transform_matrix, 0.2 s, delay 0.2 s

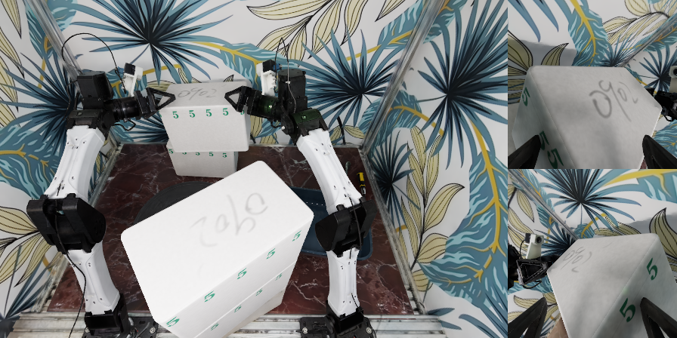R 518 -22 425, 60 77 -22, 54 -60 -59, 94. L 538 200 400, 57 -80 -20, -53 -55 65, 94. Camera -109 -55 877, 63 -1 -78, 0 -100 2
right matrix: 0.586 0.544 0.601 0.518 -0.233 -0.597 0.768 -0.022 0.776 -0.590 -0.223 0.425; gripper: 0.094
left matrix: 0.627 -0.529 0.572 0.538 0.265 -0.545 -0.795 0.200 0.733 0.650 -0.202 0.400; gripper: 0.094

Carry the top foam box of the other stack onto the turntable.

right matrix: 0.586 0.603 0.542 0.477 -0.192 -0.546 0.815 -0.004 0.788 -0.581 -0.205 0.449
left matrix: 0.599 -0.612 0.516 0.497 0.206 -0.505 -0.838 0.175 0.773 0.609 -0.177 0.436
